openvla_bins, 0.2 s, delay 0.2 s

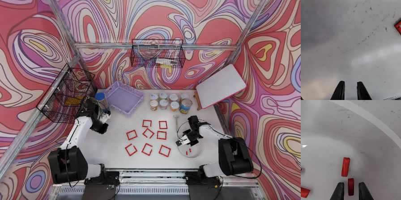R 250 298 888, -21 59 78, -43 -77 46, 18. L -312 203 828, 6 50 86, 93 28 -23, 18. Camera 896, 1 -63 -78

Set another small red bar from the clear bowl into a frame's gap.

128 128 128 128 128 128 43 128 128 128 128 128 128 52
